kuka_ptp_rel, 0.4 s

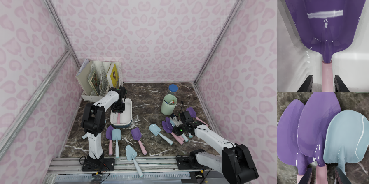R joints 13 66 29 -33 -5 -15, 219 -239 33, 31 16 -94, 49 -87 1, 33. L joints -19 113 89 -68 -6 -18, 348 207 72, -2 11 -99, -1 -99 -11, 35. Camera -119 60 894, 64 -2 -77, -2 -100 1

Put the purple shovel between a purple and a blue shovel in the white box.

R: PTP_REL {A1 0.18, A2 1.40, A3 -1.56, A4 2.97, A5 0.06, A6 0.18}
R: GRIP(31.2)
L: PTP_REL {A1 0.12, A2 -5.18, A3 0.86, A4 -5.27, A5 1.10, A6 -0.59}
L: GRIP(34.8)
